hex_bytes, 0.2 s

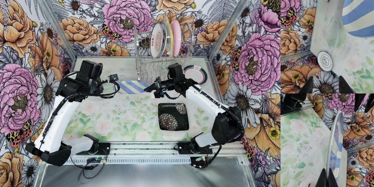R 38 694 420, -94 35 -3, -29 -73 62, 5. L -211 611 419, -3 74 67, 25 65 -72, 39. Camera 951, 1 87 50, 100 -1 0

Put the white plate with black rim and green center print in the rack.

8308127CA7E87E9854FFF6CB730A738BC6666B092B
